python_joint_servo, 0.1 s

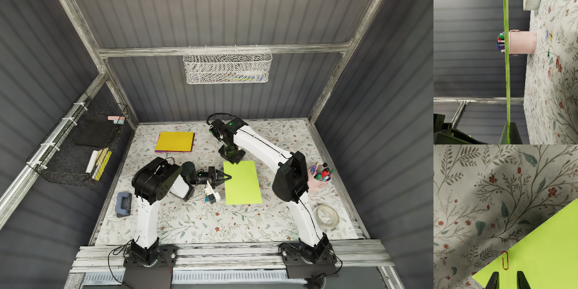R joints 39 130 126 -83 9 79, 361 -34 135, 13 -8 -99, -63 -78 -2, 18. L joints -27 124 39 84 62 90, 288 -12 106, 0 -100 -1, -2 1 -100, 0. Camera -79 23 821, 62 2 -79, -1 -100 -3
right.servo_j([0.685, 2.269, 2.195, -1.447, 0.154, 1.378])
right.gripper.move(0.018)
left.servo_j([-0.473, 2.157, 0.683, 1.462, 1.090, 1.565])
left.gripper.move(0.000)

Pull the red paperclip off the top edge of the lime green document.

right.servo_j([0.694, 2.294, 2.215, -1.464, 0.169, 1.385])
right.gripper.move(0.017)
